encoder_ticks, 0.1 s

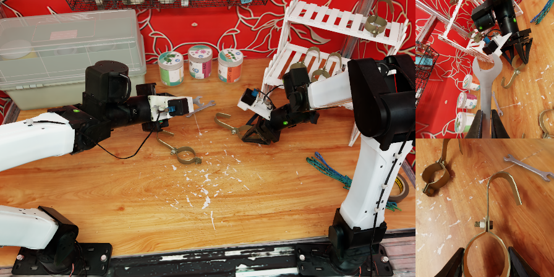R joints 12 105 56 -17 -41 -52, 346 -123 42, 17 71 -68, 96 -29 -7, 50. L joints -33 65 37 8 18 63, 281 55 213, 57 -75 -33, -61 -12 -78, 10. Camera -254 -4 708, 65 -1 -76, 0 -100 1
2184,3247,2681,1856,1576,1459,50,1670,2786,2468,2134,2255,2766,10

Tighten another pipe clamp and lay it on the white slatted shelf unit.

2207,3153,2744,1704,1624,1530,7,1670,2786,2468,2134,2255,2766,0
